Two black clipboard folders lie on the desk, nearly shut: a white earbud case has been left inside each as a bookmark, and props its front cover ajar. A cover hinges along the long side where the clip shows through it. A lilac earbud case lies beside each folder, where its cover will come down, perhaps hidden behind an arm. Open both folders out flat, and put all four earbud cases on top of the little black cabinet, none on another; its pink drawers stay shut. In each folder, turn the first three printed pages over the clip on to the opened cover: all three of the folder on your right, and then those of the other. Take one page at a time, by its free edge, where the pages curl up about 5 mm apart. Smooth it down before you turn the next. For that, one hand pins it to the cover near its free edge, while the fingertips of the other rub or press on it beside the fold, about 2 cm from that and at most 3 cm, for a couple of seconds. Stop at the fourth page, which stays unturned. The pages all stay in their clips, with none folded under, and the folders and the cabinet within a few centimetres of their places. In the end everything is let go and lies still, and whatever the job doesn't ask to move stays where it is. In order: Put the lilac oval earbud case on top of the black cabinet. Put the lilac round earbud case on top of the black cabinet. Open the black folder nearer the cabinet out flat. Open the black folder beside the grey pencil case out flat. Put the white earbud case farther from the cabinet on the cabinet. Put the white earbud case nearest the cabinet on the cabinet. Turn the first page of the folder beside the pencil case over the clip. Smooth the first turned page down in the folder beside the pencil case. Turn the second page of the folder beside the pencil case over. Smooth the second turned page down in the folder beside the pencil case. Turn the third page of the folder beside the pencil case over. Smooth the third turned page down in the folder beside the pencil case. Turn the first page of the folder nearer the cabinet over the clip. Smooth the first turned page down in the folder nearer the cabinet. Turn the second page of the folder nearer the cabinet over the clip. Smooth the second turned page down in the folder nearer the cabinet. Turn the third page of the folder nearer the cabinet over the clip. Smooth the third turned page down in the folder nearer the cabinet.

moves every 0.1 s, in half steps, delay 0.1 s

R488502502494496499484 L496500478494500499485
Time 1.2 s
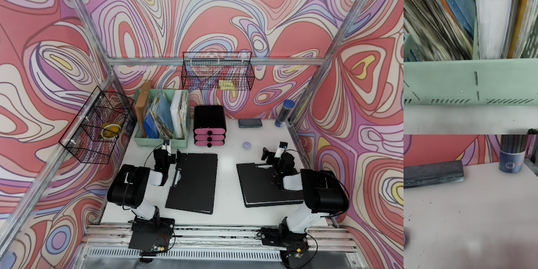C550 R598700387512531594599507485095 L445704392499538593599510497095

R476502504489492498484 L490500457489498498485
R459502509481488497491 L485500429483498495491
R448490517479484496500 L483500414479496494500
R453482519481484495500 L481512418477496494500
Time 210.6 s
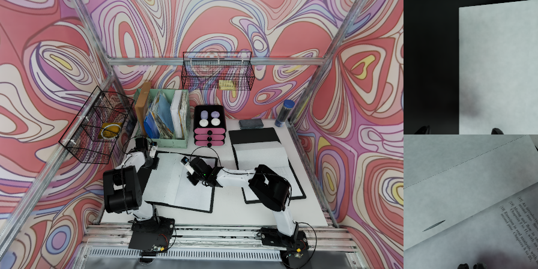C550 R476712358444570543561500579001 L423713372497593535598509483043

R576416539511520514500 L560436495512496512500
R576416541511520514500 L567456488510494512500
R576416541511522514500 L566466484510490512500
R575418543511522514500 L564472480510488512500
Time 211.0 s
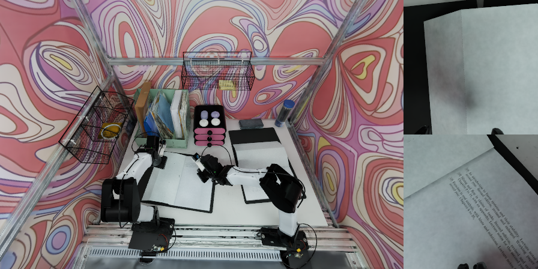C550 R491711362450572548569500572001 L436706369495593537597514478043

R576420541512522512500 L562472483513486514500
R580424538512520512500 L562470485515486514500
R582426538510520510500 L563470487517486513500
R582428536510520510500 L563468487516484511500
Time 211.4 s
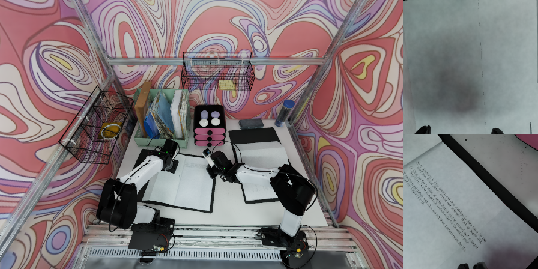C550 R504708367456572554577500563001 L449706364488592537595521476043

R582430536510520510500 L563468491516484511500
R583434534510520508500 L566466494516484509500
R585436533510520508500 L571464499516484509500
R583436532510518508500 L573462497518484509500
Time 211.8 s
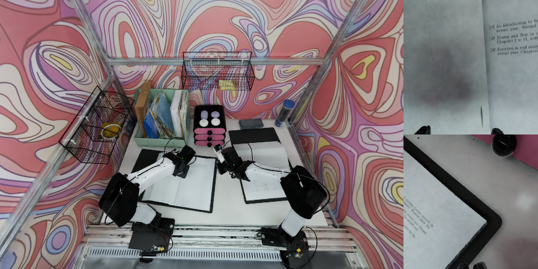C550 R520706373464572559585500552001 L463706358481590538592530476043

R585438530509518506500 L572464495516484509500
R583438530509516506500 L572466493516486509500
R580440528509516506500 L572466493516486509500
R582442528509516506500 L574466491516486509500
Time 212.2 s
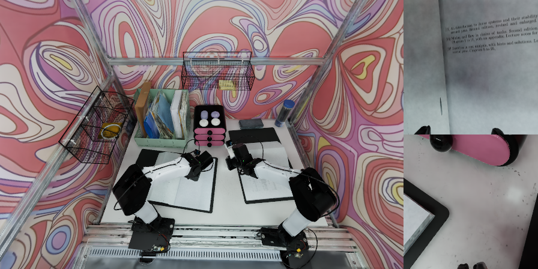C550 R533704377471572563591500542001 L476705354476588540591535478043

R580442526511514504500 L573468489514488510500
R580442526511512504500 L573468487514488510500
R580442526511512504500 L571470487514490510500
R580442526511512502500 L571470485512490510500
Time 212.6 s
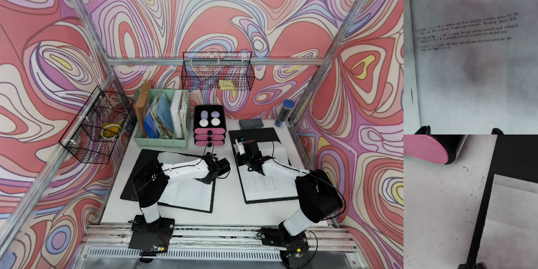C550 R550703382480573566596500529001 L492704350470585543589541480043

R569442522511508502500 L569478486513492514500
R555442521513506502500 L567488486511492516500
R540436519513502504500 L555492488511492518500
R519434517515498505500 L526506495511494518500
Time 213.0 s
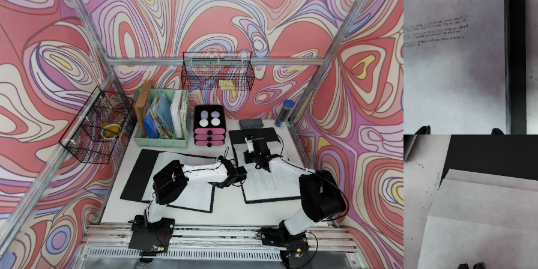C550 R560704384486575565598499521001 L504705346465583544586547481043

R505432515517496505500 L503510504511494516500
R495430517519494505500 L490512510511496514500
R495430517519494505500 L494510513510498512500
R495430517519494505500 L496508513510498510500
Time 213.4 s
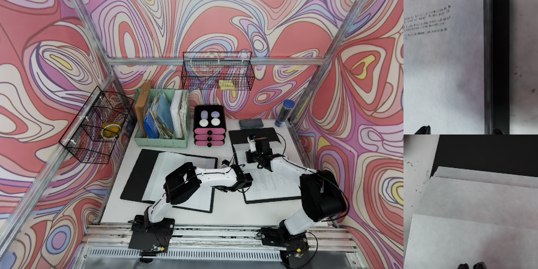C550 R563704384487575564598500520001 L506710345458579545583553484043

R495430515519494505500 L496506513510500508500
R495436517517496503500 L498502513509500504500
R498454513513498502500 L498502513507500503500
R499482506 L498504513507500503500
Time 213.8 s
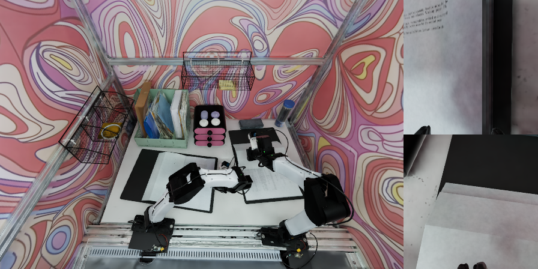C550 R562697386485570569598500522001 L505713345455577545581557485043

L498508513507500503500
R502506498 L500504512509500503500
R502506498 L502498514508500501500
R502506498 L502494514508502501500
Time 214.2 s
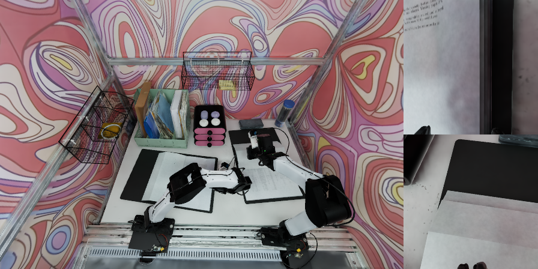C550 R562695386484569571597499522001 L505715344454577545580557485043

R502506498 L502492514508502501500
R502506498 L502490514506502501500
R502506498 L504488513506502501500
R502506498 L504490511
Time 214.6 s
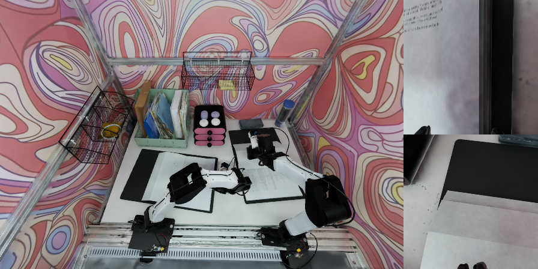C550 R562695386484569571597499522001 L504715345454576546580558485043

R502506498 L504490509
R502506498 L505492507
R502506498 L503494504
R502506498
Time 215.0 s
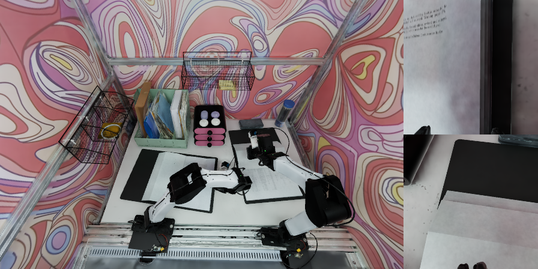C550 R562695386484569571597499522001 L506714346455575548581557486043

R502506498
R500506498 L498500498
R500504498 L498500498
hold
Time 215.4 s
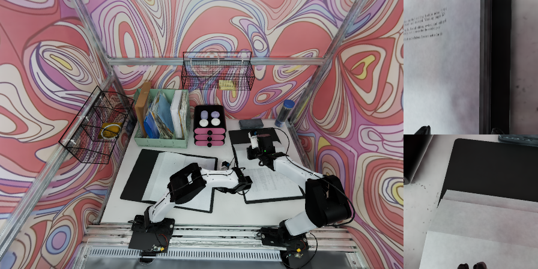C550 R562695386484569570597499522001 L505714346454575548580558486043

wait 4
L495502505500496498500
L492502510
L486502515500492500500
L483502519500490500500
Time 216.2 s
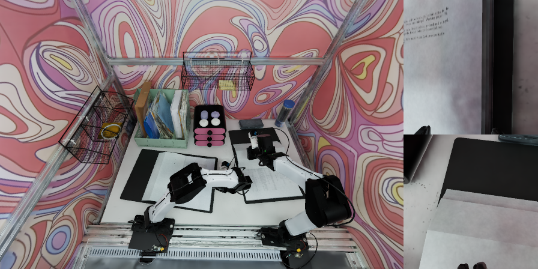C550 R562695386484569570597499522001 L505714347453575547580558487043

L482502522500490500500
L483502521500490498500
L485496527500496498500
L486492535
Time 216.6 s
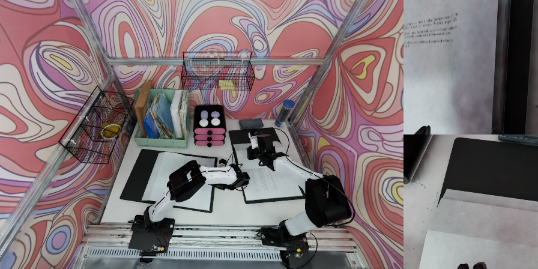C550 R562695386484569570597499522001 L502714350451575545580559490043

L489488539502504498500
L493484538503506495500
L500484535503508495500
L502484524505506493500
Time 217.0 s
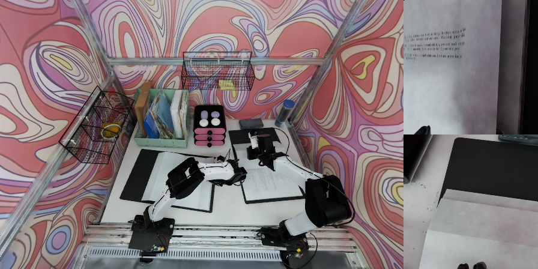C550 R562695386484569570597499522001 L500714354450574544579560488043

L502480522505504493500
L502480524506504491500
L501478526506504491500
L501476528506504491500
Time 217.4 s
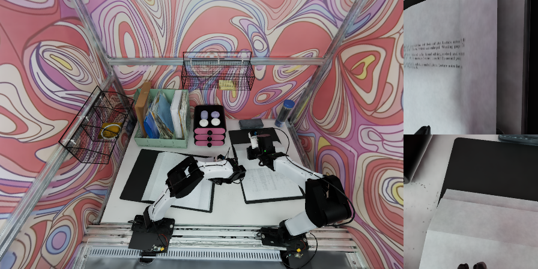C550 R562695386484569570597499522001 L499714357450574545578561485043

L501474526506504491500
L504476520506502491500
L505476515508502488500
L506478511508500488500
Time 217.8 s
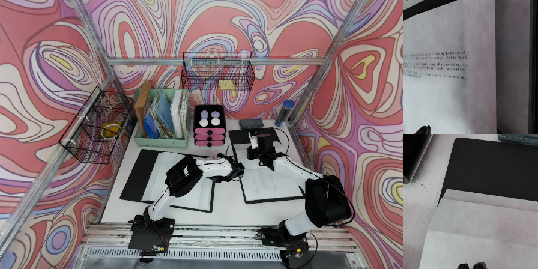C550 R562695386484569570597499522001 L499714359450574545577561484043

L506478511508500488500
L504478509508500488500
L504478509508500488500
L501482508506498491500
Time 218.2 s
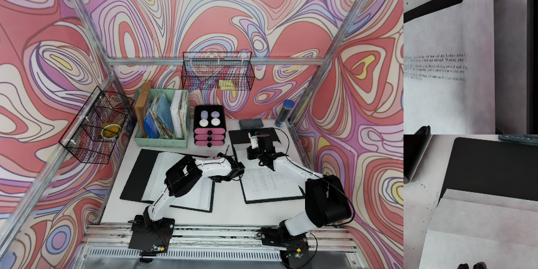C550 R562695386484570570597499522001 L499712359453575547579559484043

L501490506503498495500
hold
L500504500
L500504500
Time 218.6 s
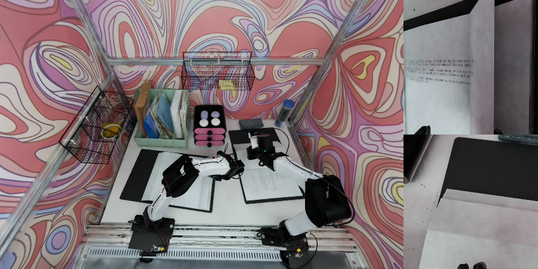C550 R562695386484570570597499522001 L499710360454575548580558486043

L500504500
L500504500
hold
hold
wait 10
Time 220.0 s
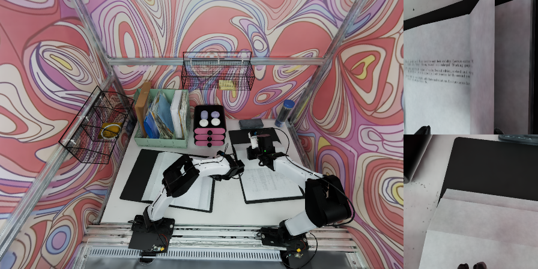C550 R562696386484570570597499522001 L499711360454575547580558486043

hold
L500500498500500500462
L501502496500500500462
L501502496500500500481
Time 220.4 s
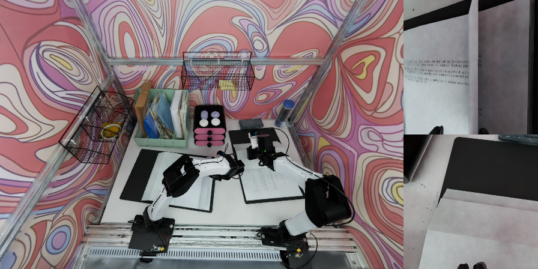C550 R562696386484570570597499522001 L500711360454575548581558486014

L503502493
L503500493
L503498493
L497476494498500500500
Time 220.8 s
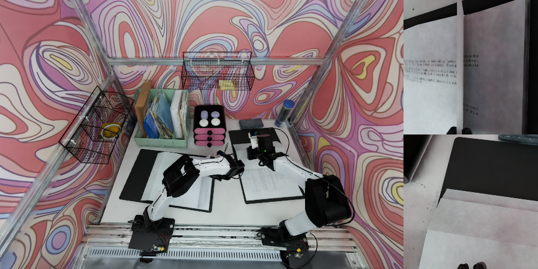C550 R562696386484570570597499522001 L500711360454575547581557487002

L491454496498500498500
R478502492500492502500 L483434495497502494500
R456504481500486502500 L475418496498502490500
R434506471502480502500 L465410498498502486500
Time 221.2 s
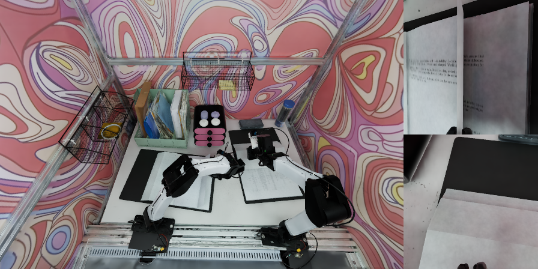C550 R561696386484570570597500523001 L499707361454576547581557487002

R412502465505476503500 L459414499496502487500
R411494467507474505500 L457430496494504489500
R412484473509476506500 L450444495492504487500
R414480475511476506500 L442450494491506485500
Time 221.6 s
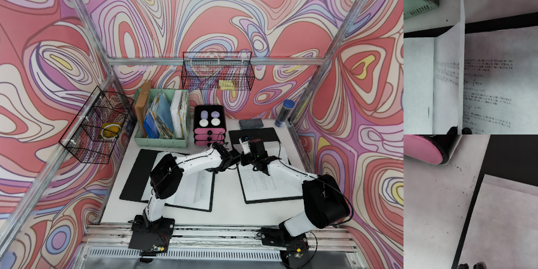C550 R547700378475572565593500537001 L493694362460579547586550489002

R414480473511476506500 L438452495493506483500
R413484471509476506500 L433458498492506477500
R413486471509476506500 L435466499493508473500
R412488471509476506500 L435472501492508469500
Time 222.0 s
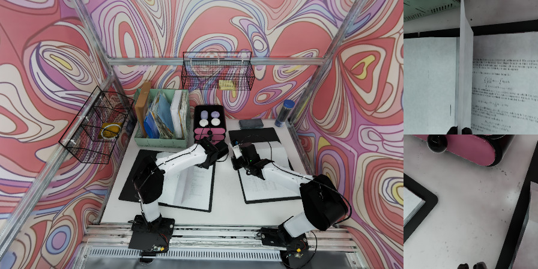C550 R535700374466570563588500548001 L482687363465582545589544489002

R412494471507476507500 L438480503494510467500
R412500471505476507500 L442486504493510463500
R412498471505476507500 L446492504493512463500
R410492472507476507500 L450500505495514460500
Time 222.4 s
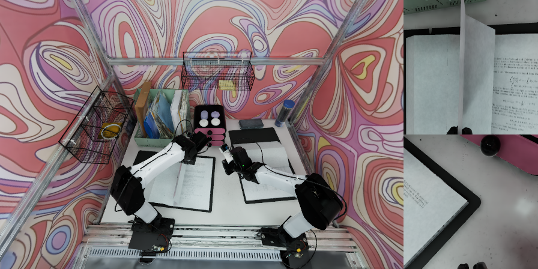C550 R522701367458569558581500559001 L467683365475588541595531490002

R406486474508476509500 L455506508497516458500
R405478478510476510500 L459508509499516458500
R401474481510476510500 L473506509499518462500
R399474480510474510500 L488504510504520467500
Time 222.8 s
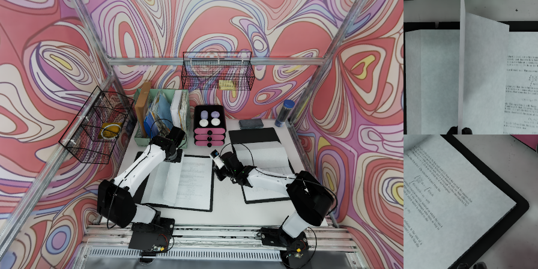C550 R510704361450569552573500569001 L454685365489592537599515492002

R398476478510474510500 L496504509505520471500
R402478477510474510500 L508498509508518476500
R413478477510476510500 L518492509509516482500
R422476482510478508500 L524488510512516488500
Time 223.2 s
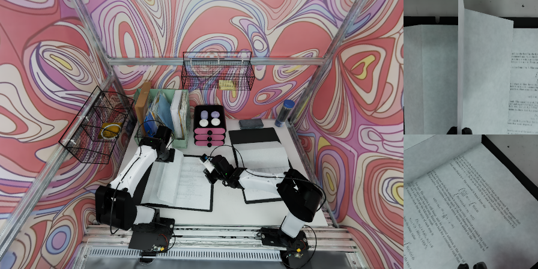C550 R495705355442568545563501578001 L449687366499594533599504490002

R430476486510482508500 L524488508512514490500
R444474492510484508500 L522488508512512490500
R452476492508486509500 L520488509513512492500
R457478496507488507500 L518488509511510492500
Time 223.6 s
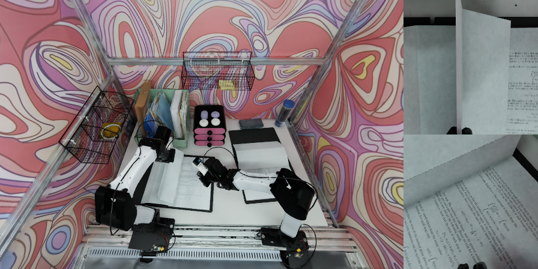C550 R488705352439567542557501582001 L450687365503594535599502487002

R459476495507490507500 L512490510509506494500
R459476495507490507500 L508494509506504497500
R462478495507490507500 L503498508
R463478497507490507500
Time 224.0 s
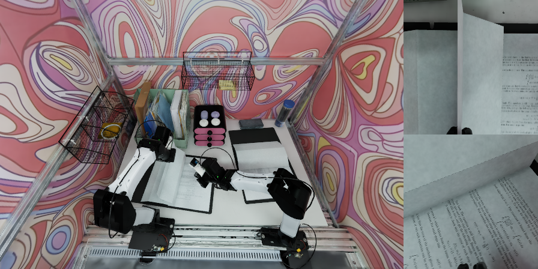C550 R485705351437566541555501584001 L452685366506592538599500484002

R465480496507490507500
R467478498507490507500
R472476501505492507500
R476476502505494507500
